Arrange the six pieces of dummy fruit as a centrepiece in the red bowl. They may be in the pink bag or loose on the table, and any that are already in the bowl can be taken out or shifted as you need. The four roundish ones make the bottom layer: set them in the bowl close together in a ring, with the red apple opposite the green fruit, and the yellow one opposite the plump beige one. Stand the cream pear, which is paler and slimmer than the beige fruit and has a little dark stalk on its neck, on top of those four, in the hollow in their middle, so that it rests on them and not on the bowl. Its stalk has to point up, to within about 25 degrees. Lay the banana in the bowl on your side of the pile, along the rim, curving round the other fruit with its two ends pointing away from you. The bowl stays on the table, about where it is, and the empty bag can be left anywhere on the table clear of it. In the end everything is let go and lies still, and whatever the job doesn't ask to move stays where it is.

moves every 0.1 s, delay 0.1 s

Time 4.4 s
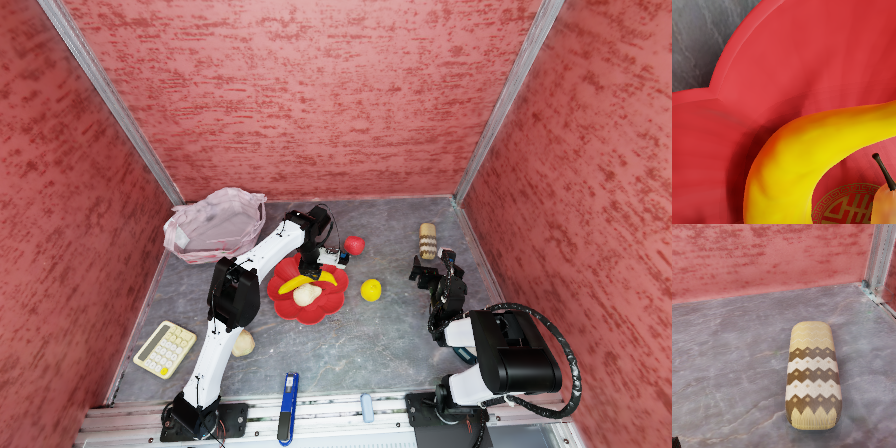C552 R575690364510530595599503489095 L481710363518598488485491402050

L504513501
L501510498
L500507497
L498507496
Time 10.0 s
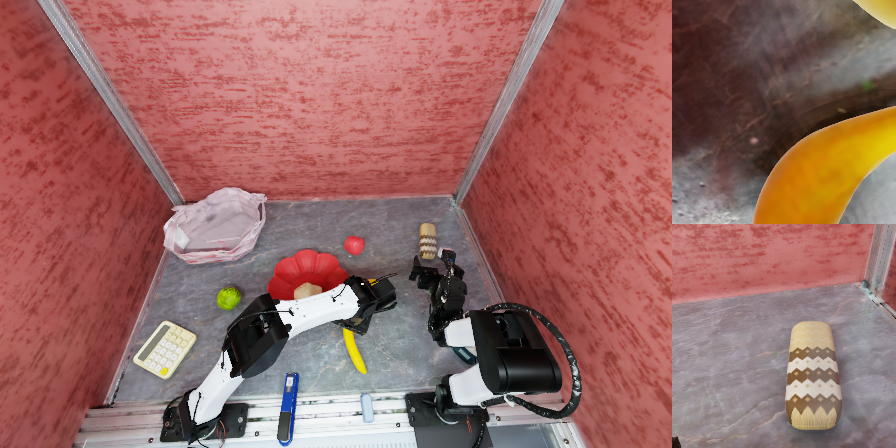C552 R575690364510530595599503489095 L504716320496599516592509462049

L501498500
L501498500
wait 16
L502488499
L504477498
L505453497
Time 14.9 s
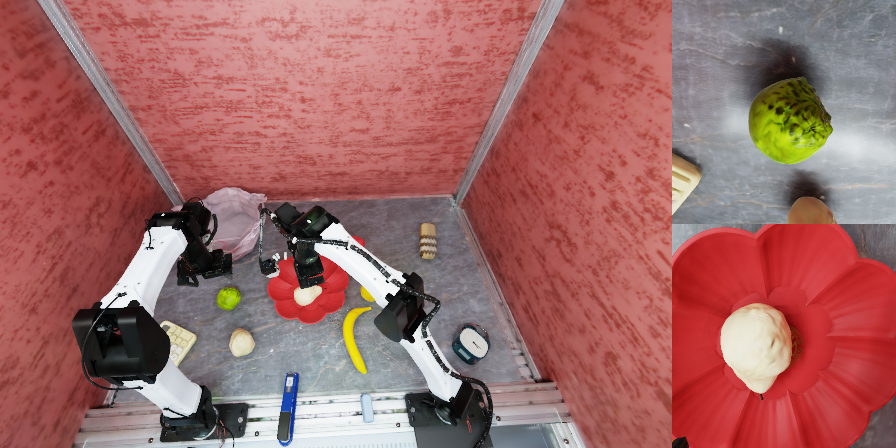C552 R475677347490599512466486593088 L412682337505600504597494523089

R502504494497499499500
R502503496
R501502498
R501502499
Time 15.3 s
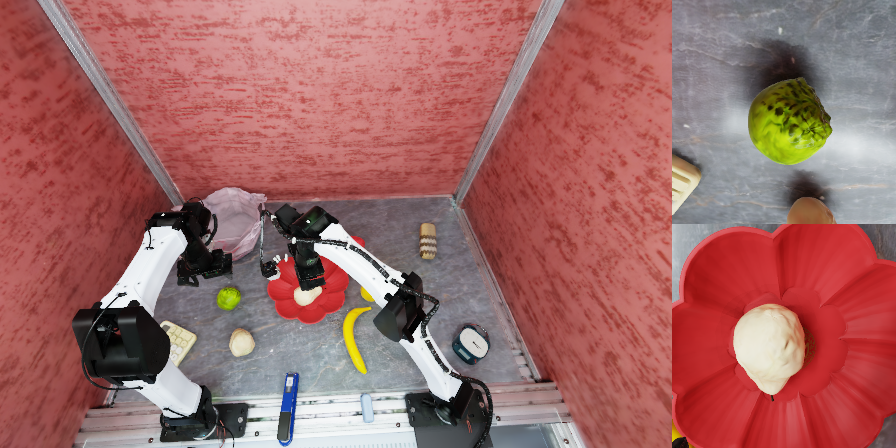C552 R475678346491599508465489593088 L412682337505600504597494523089

hold
hold
R499497501
R499496502
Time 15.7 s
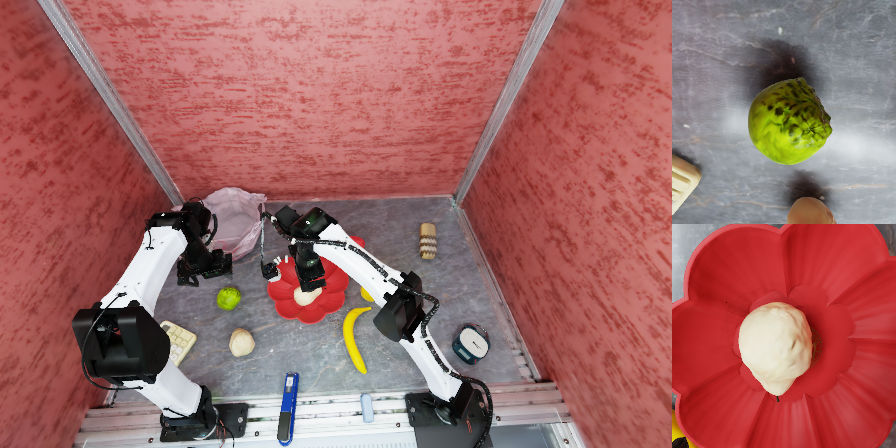C552 R476680345492599507465491593088 L412682337505600504597494523089

R499496502
R499496502
R499496501
R499496501
R499497501
R500497501
R500497501
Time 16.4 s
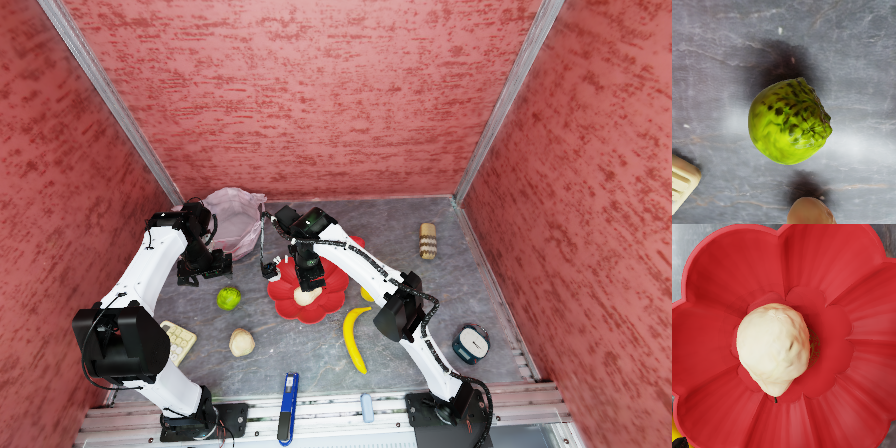C552 R475680345492599508465490593088 L412682337505600504597494523089

R500497500
R500497500
R500497500
R501508501498500498500
R501519501496500495500
R500542501493500492500
R499568500490500489500
R499580499490500489500
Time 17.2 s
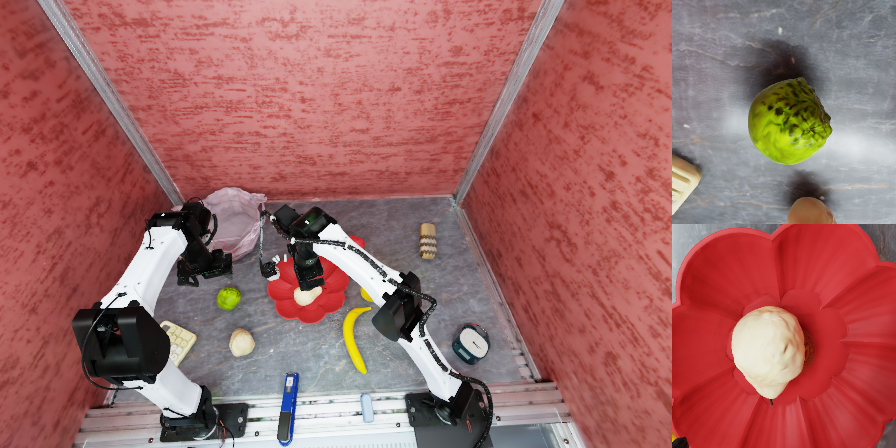C552 R475682346492599507465491593088 L412682337505600504597494523089

R498578499492500491500
R497560501496501495500
R495545503
R495536502
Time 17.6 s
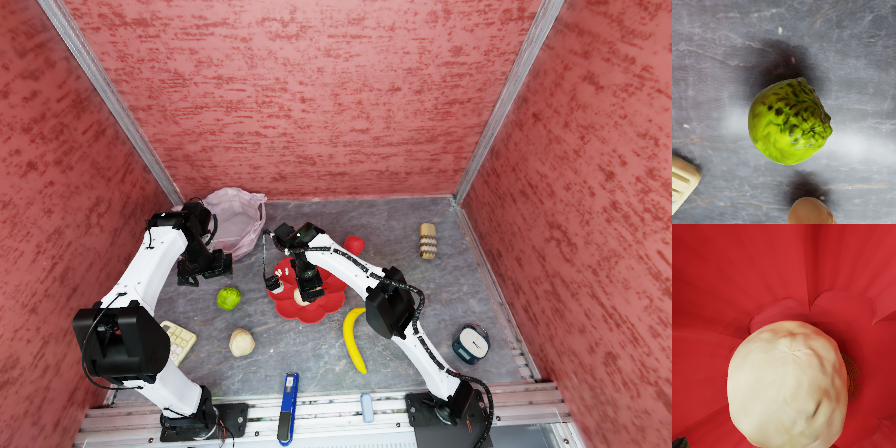C552 R476701346501600499464501593088 L412682337505600504597494523089

R497532500
R498525499
R499520497
R499516497498500498495
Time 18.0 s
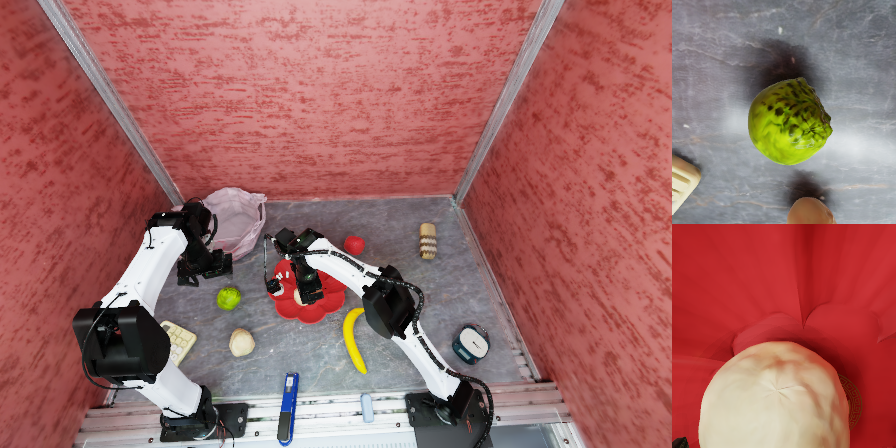C552 R475706347500600501464499593088 L412682337505600504597494523089

R500515496498500497495
R501515495497500497500
R502515495497500496500
R502515495497500497500
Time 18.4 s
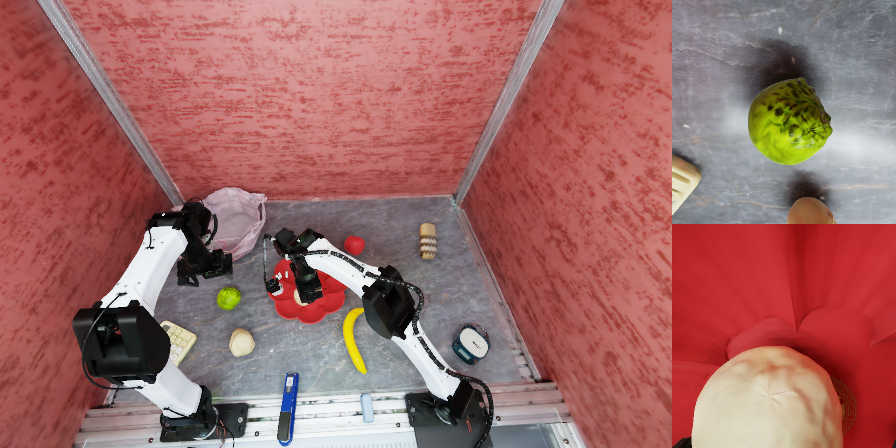C552 R474706347499600501464499593084 L412682337505600504597494523089

R502513496498501497500
R502507497499501498460
R501502499500501499460
R501501501500500499460
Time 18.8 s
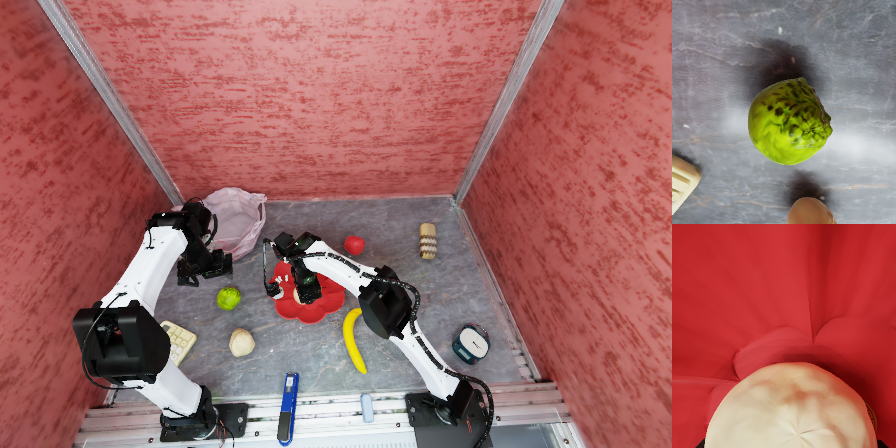C552 R474710345502600499464502593061 L412682337505600504597494523089

R501500501500500499460
R501500501500500500460
R501499501500500500460
hold
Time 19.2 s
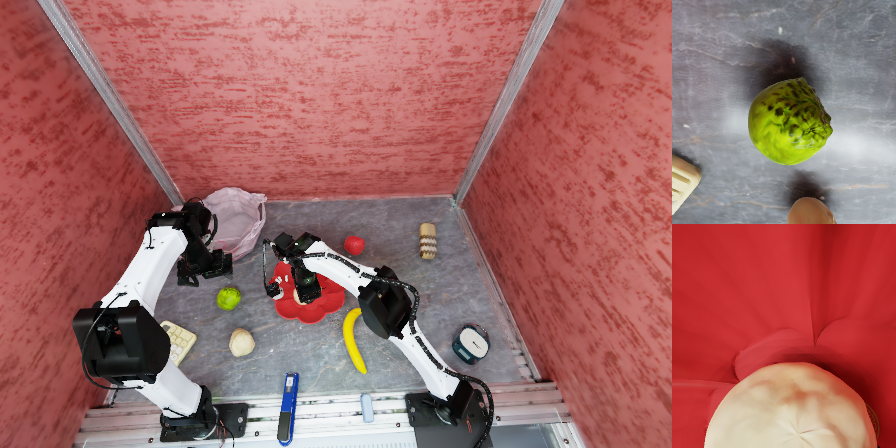C552 R474710345502600499464502593058 L412682337505600504597494523089

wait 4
R502488502
R504477502
R521459505
R539448506
R565446506
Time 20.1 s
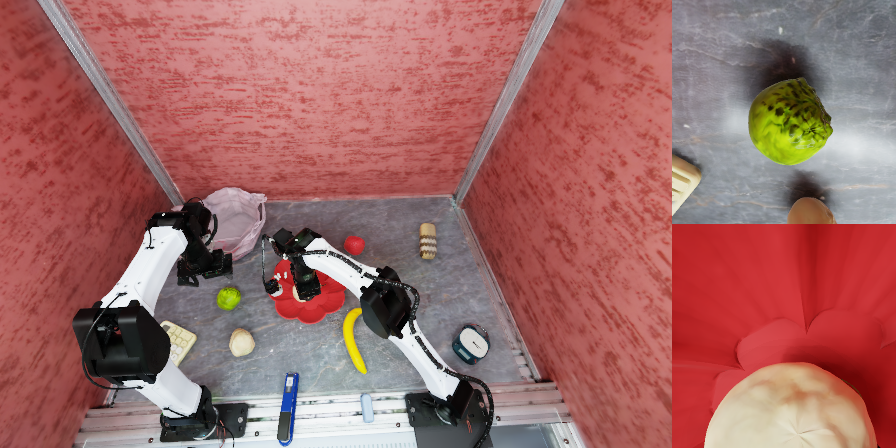C552 R476705346502600498464502593058 L412682337505600504597494523089

R580440505
R588446497502499501490
R587457493503497502490
R585470488503495501490
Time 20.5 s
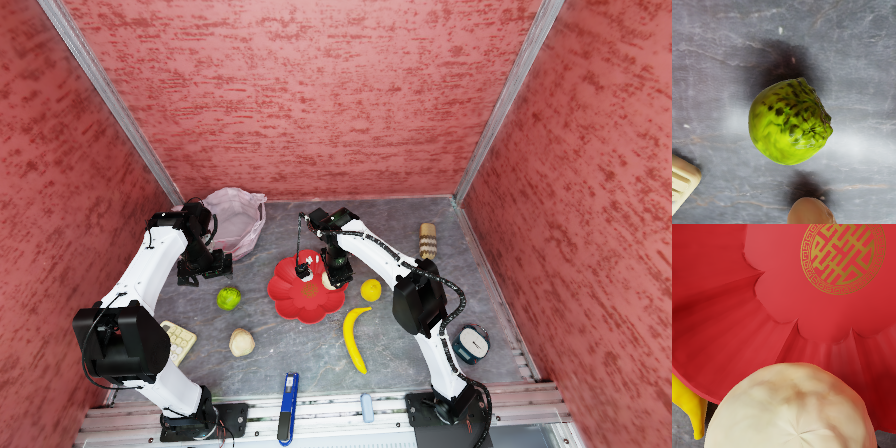C552 R501691349504600496469505595058 L412682337505600504597494523089

R583478487503495502490
R582481487504494503490
R581481485505494503490
R579487479505494503490
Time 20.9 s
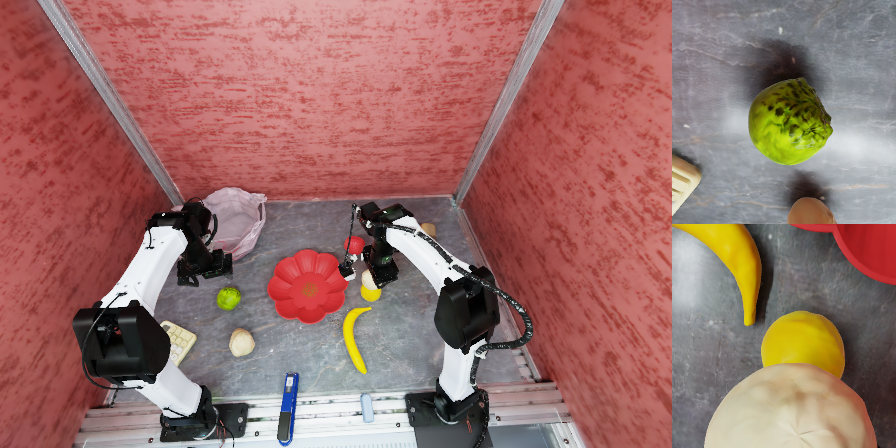C552 R531686346504600494471507595058 L412682337505600504597494523089

R577493473505493503490
R553522476504492502490
R530547483504492502490
R506558495504492502490
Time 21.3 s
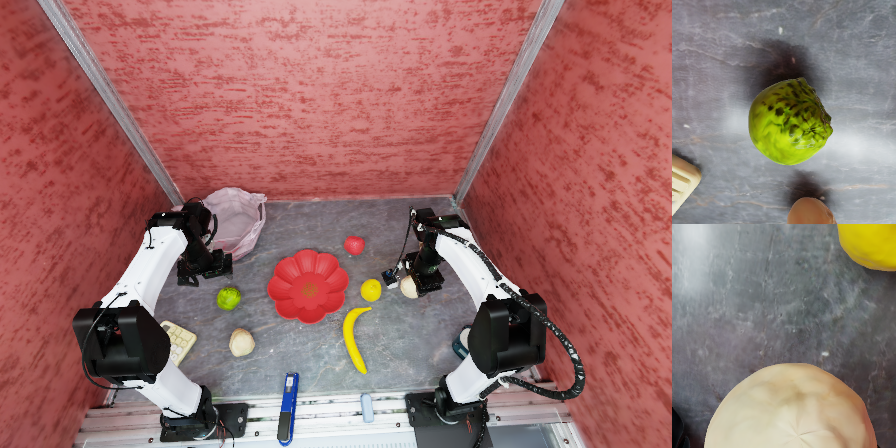C552 R555688338503600494472507596058 L412682337505600504597494523089

R498555506506494502490
R495541515509496502490
R495534513508497502490
R495524510507497502490
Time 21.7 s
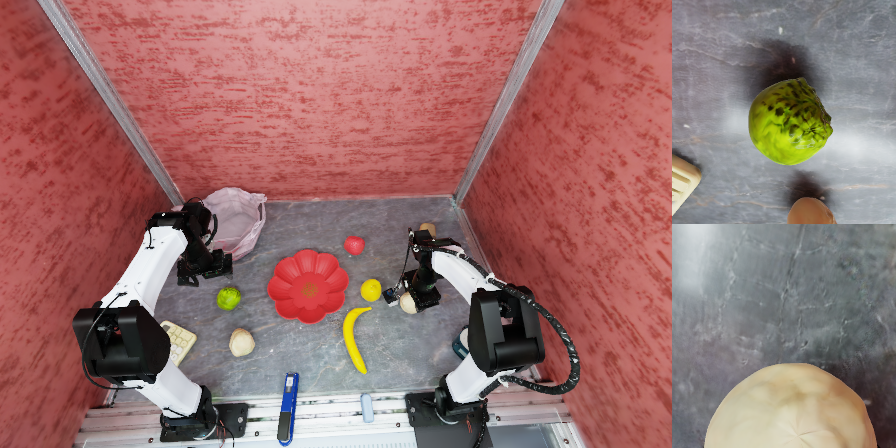C552 R557705335503600493468507594058 L412682337505600504597494523089

R495518507506498502490
R495510505504498502490
R495506502503498502490
R495502501502498501490
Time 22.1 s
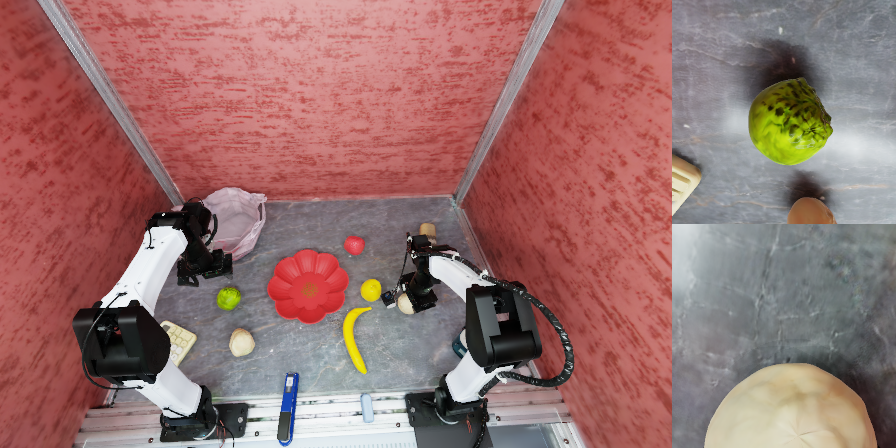C552 R556711337503600497468503595058 L412682337505600504597494523089

R496502499
R496501497
R497501497
R497501497500499501528
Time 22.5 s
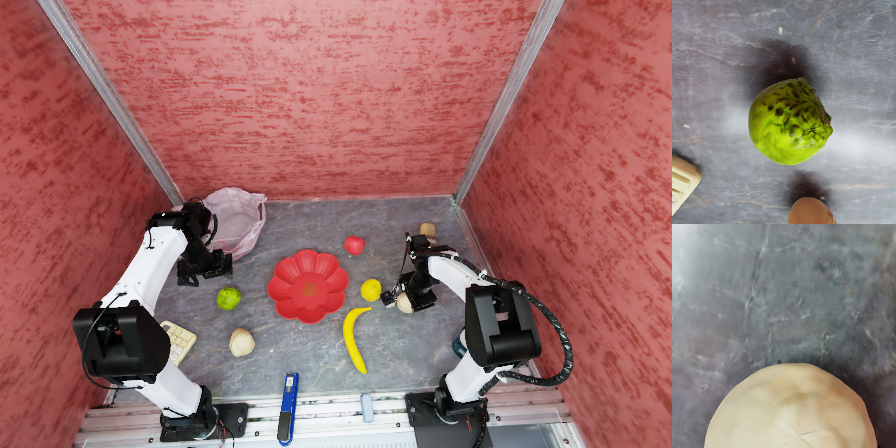C552 R556711338503600499467502594058 L412682337505600504597494523089

R498500497500499501528
R498499497500499501524
R498498500
R498497501
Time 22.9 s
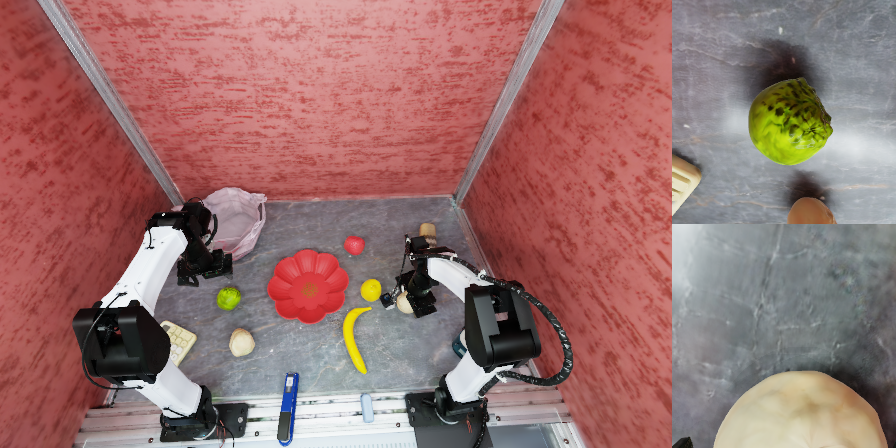C552 R556712337503600498466503594085 L412682337505600504597494523089

R499497501
R499497501
R500498501
hold
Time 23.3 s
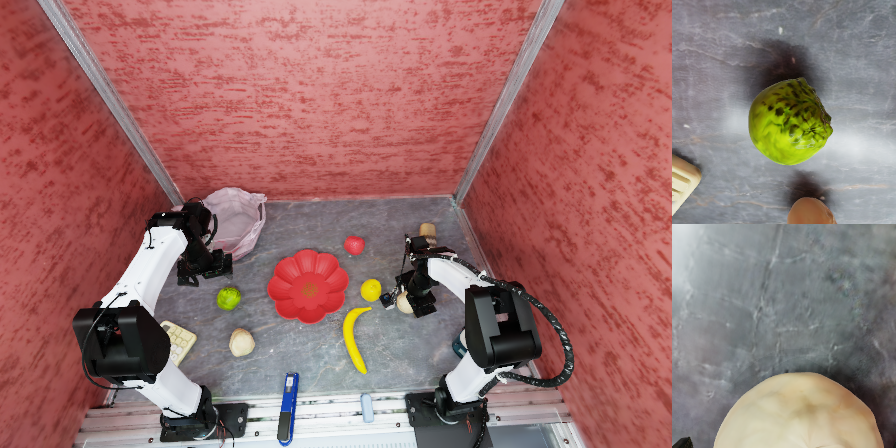C552 R555711337502600498466502594085 L412682337505600504597494523089

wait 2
R501490501
R501481502
R503458502
R504439503
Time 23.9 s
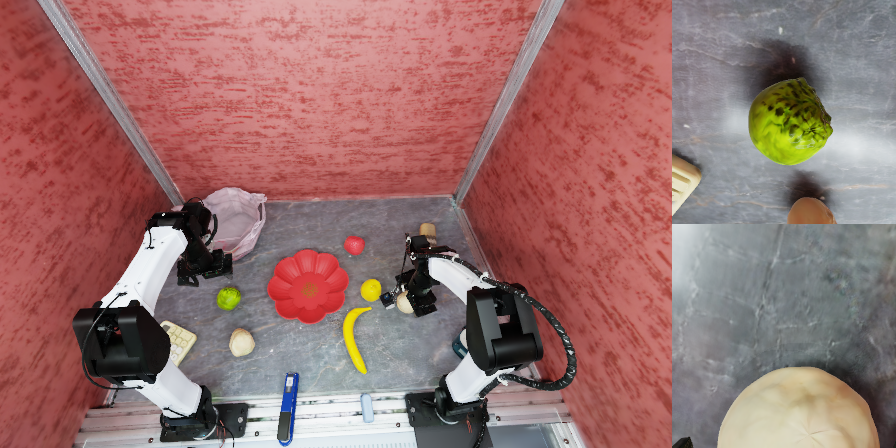C552 R555709337502600499465501594085 L412682337505600504597494523089

R491430506
R480432505496500498500
R460451507494501496500
R445470508492502494500
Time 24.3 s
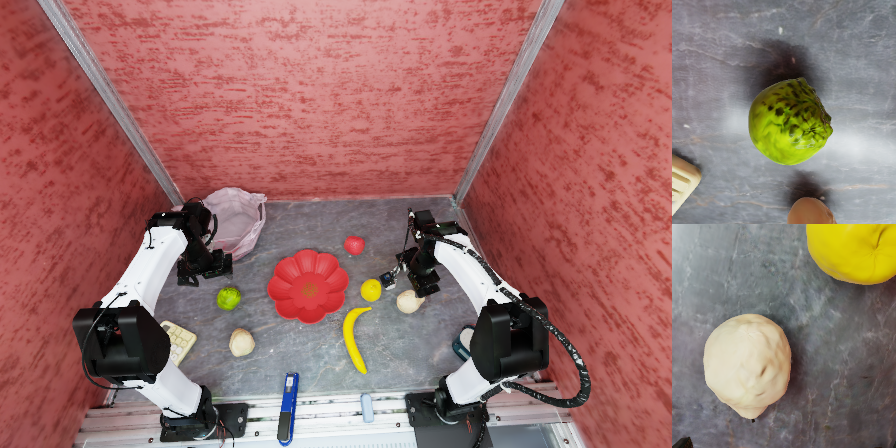C552 R550685344500600508463493593085 L412682337505600504597494523089

R446491507490504492500
R455500508492506491500
R472503505495508492500
R482503504497508493500
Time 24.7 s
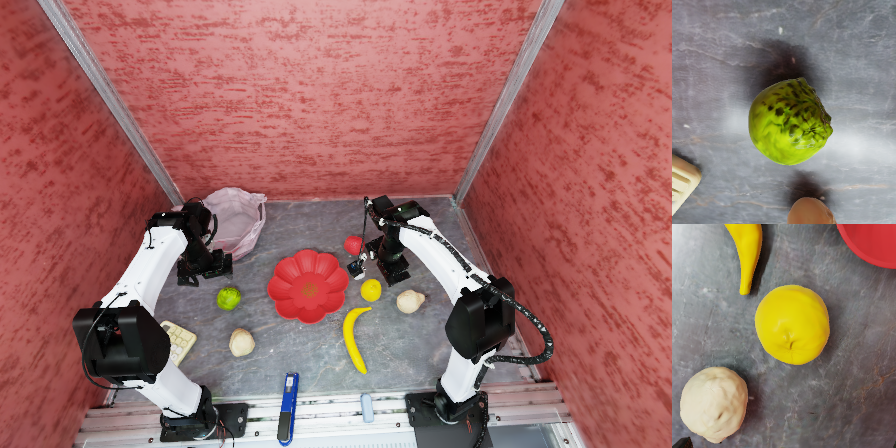C552 R529679348502600504459498591085 L412682337505600504597494523089

R494503502498507494500
R500504503498506494500
R504505502498504495500
R504505503498503495500
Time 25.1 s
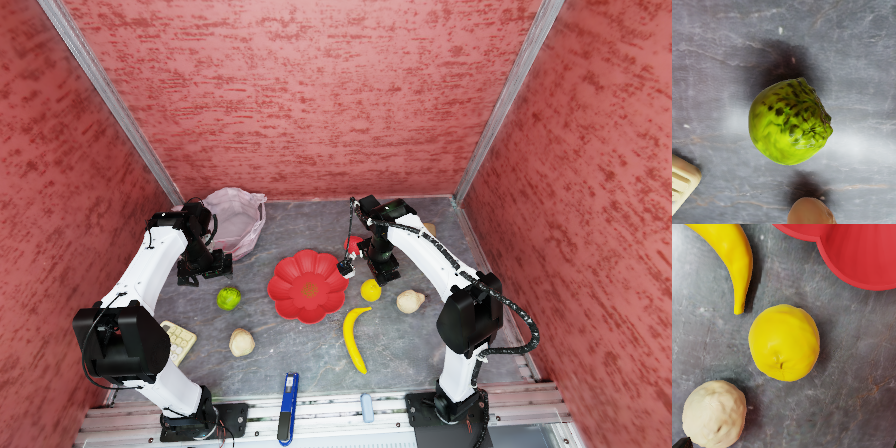C552 R525679347504600503462499592085 L412682337505600504597494523089

R504505503498503496500
R503505504499503496500
R503505503499502497500
R502502501
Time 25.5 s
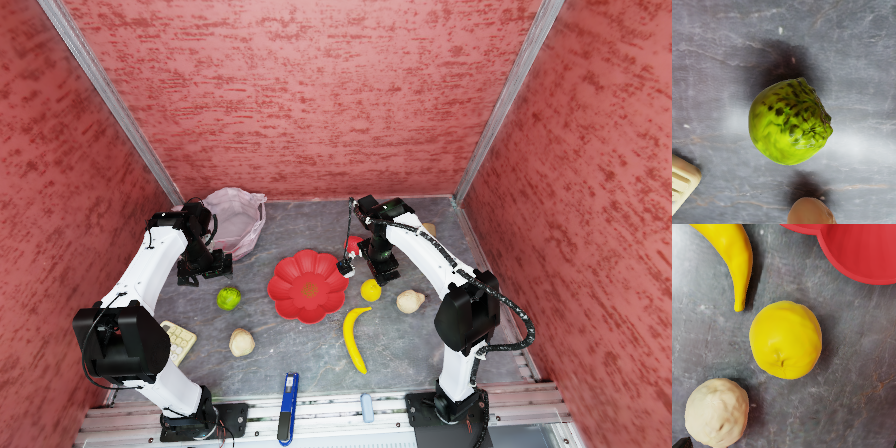C552 R526680348507600501464501593085 L412682337505600504597494523089

hold
hold
hold
hold
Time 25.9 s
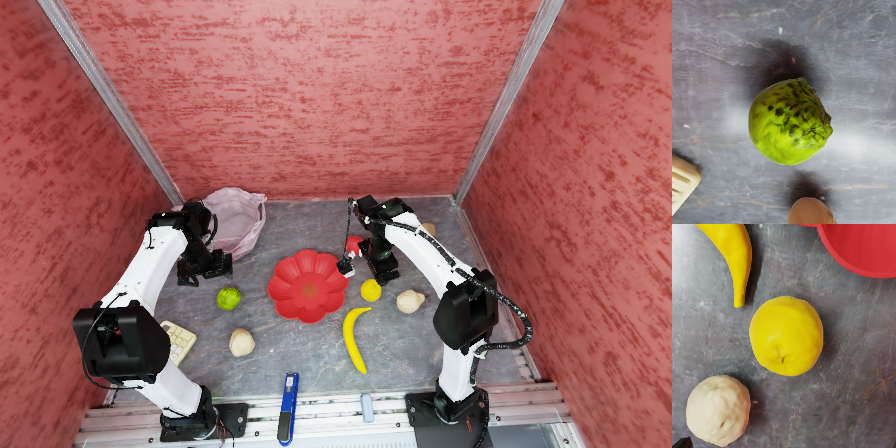C552 R526680348508600501465502594085 L412682337505600504597494523089

hold
R499511500
R498522500
R498546500
R497562502
R495562506503500502500
R493555511505500503500
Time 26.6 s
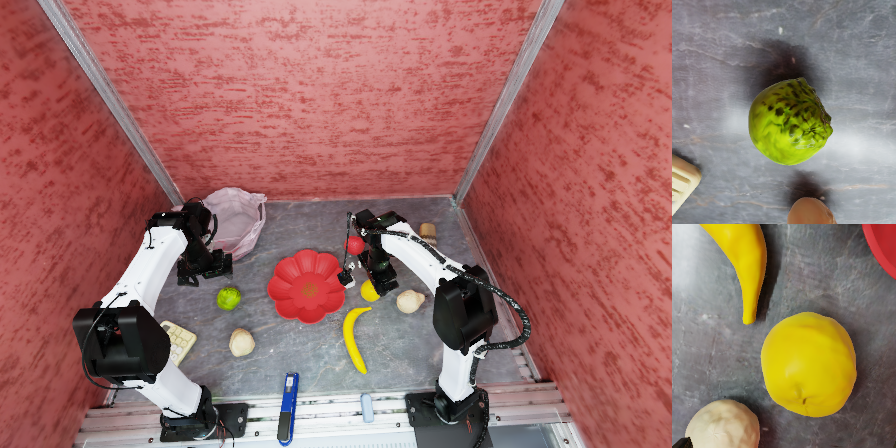C552 R527694345511599496464508593085 L412682337505600504597494523089

R492543514507500503500
R493535512506500503500
R495526509505500503500
R497521507504500502500
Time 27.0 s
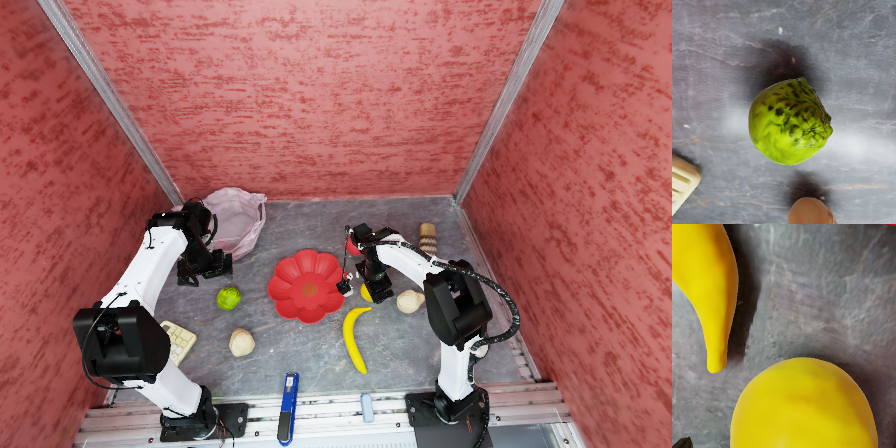C552 R526707346510599498464505593085 L412682337505600504597494523089

R498514504503500502500
R499510503
R499507502
R500506500
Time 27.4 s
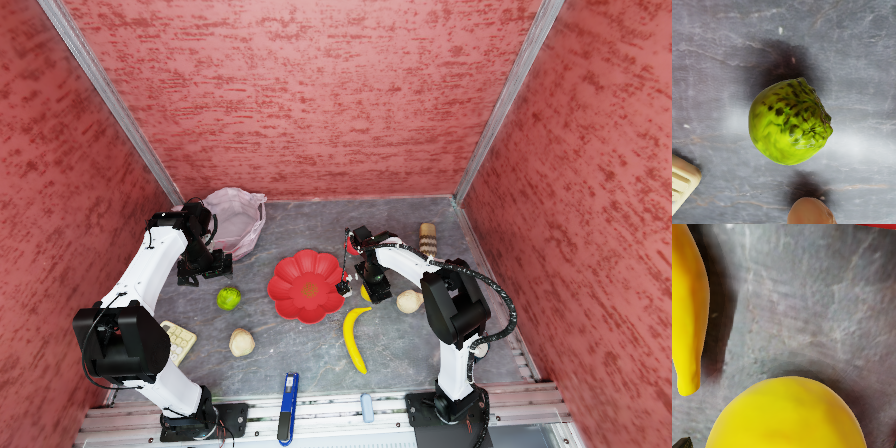C552 R526710348509600501464502593085 L412682337505600504597494523089

R500506499
R501506498
R500504499
R500502500500500500460
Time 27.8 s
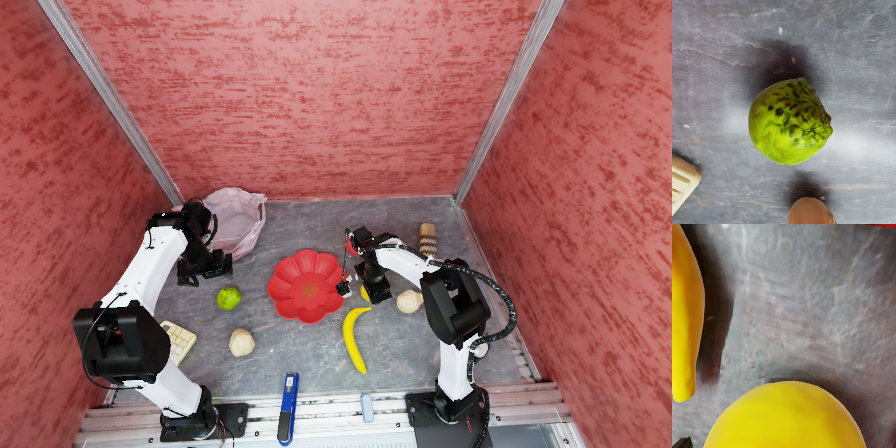C552 R526711348509600501464502593085 L412682337505600504597494523089

R499501500500500500460
R500501500500500500460
R500501499499500500460
R500500499499500500460
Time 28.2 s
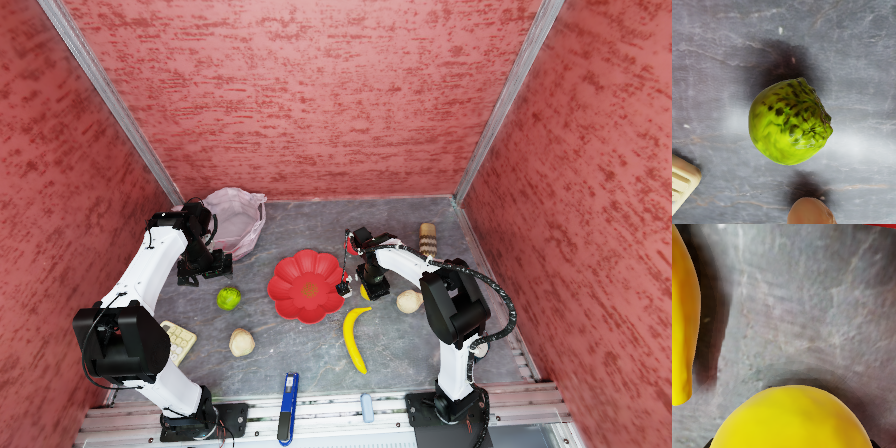C552 R526712348508600502464501593058 L412682337505600504597494523089

R500500499499500500460
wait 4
R500487500
R499475500
R498448501
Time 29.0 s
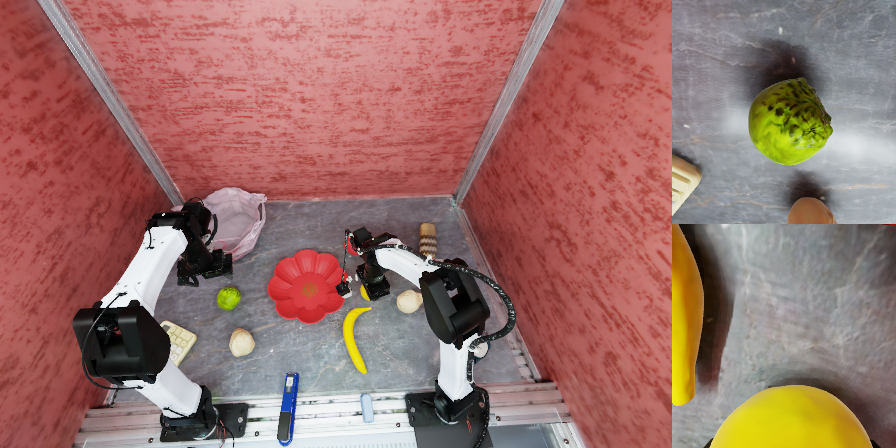C552 R526711348509600501464503593058 L412682337505600504597494523089

R496426501
R471425500
R448434496
R427460489
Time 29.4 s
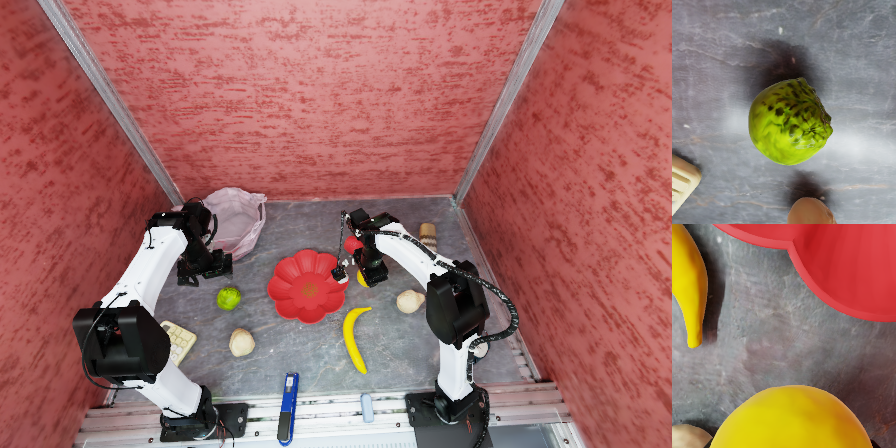C552 R519692352507600505464498593058 L412682337505600504597494523089

R420488485494502497490
R431519482493504496490
R441534484495506496490
R468544489497506497490
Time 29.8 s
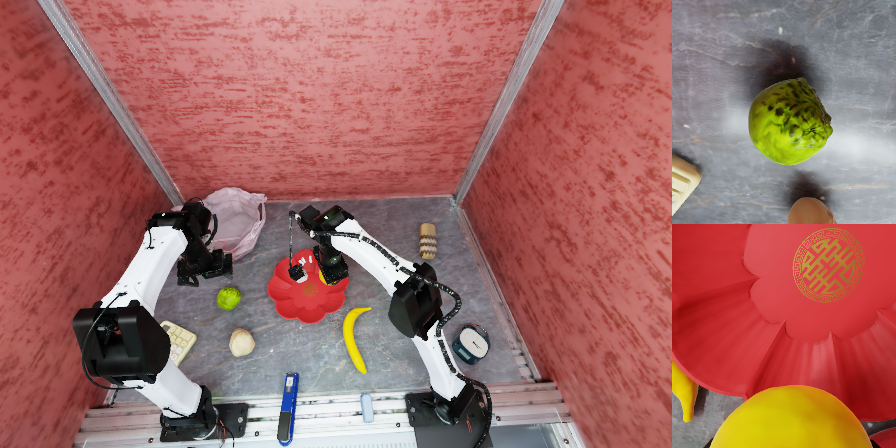C552 R491689348507600503460500592058 L412682337505600504597494523089

R485547498500506499490
R496540504502504501490
R497533510504504503490
R494520513506502505490
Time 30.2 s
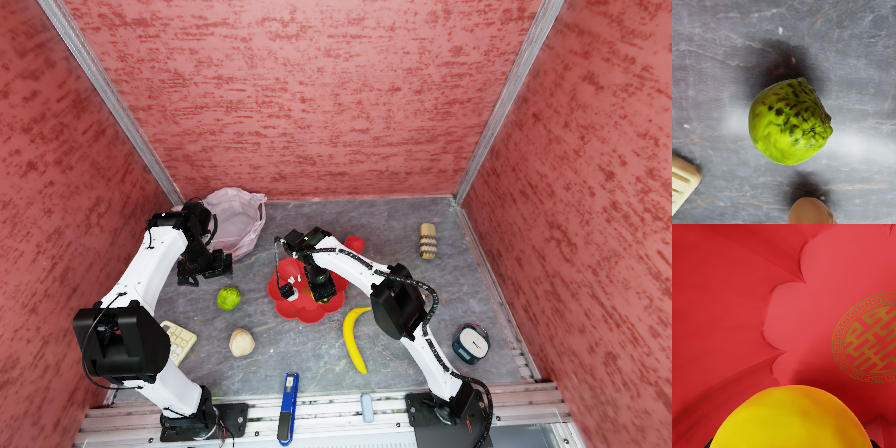C552 R487705343513599497462508592058 L412682337505600504597494523089

R494515512505502505490
R495507511504501504490
R496501510504501504490
R498499508503501503490
